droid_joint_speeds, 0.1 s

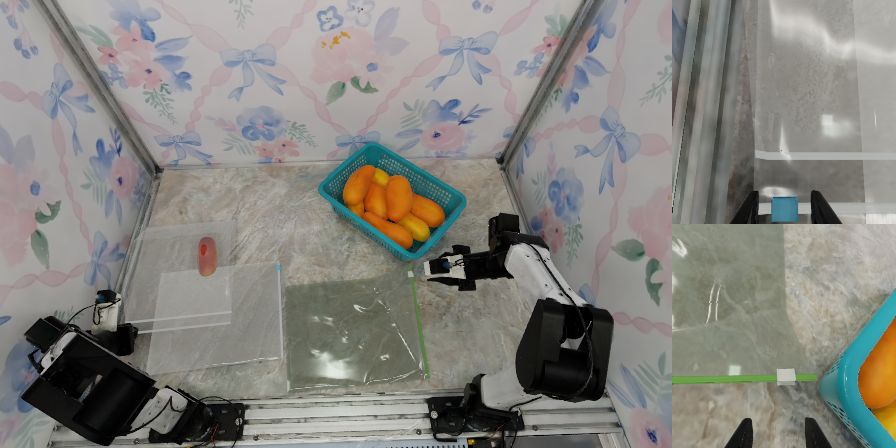R joints -12 89 58 -54 -47 -110, 294 -240 115, 21 70 -68, 94 4 34, 29. L joints 61 84 37 -25 26 52, 200 509 24, 52 3 -85, 8 -100 1, 32. Camera -85 -2 918, 55 -1 -84, -3 -100 -1

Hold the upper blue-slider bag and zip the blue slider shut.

[0.00, 0.03, -0.01, -0.02, 0.03, -0.02, 0.68, 0.00, 0.00, 0.00, 0.02, 0.00, -0.03, 0.64]
